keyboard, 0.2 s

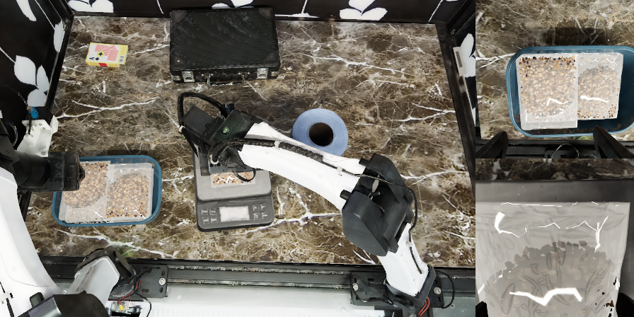R -6 754 272, 2 97 23, 99 -4 10, 93. L -343 638 200, 0 97 24, 100 -1 3, 75. Camera 821, 1 94 35, 100 -1 0

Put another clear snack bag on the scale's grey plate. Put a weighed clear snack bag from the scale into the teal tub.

R> d5 r39 s3 e2 l1 L> z2
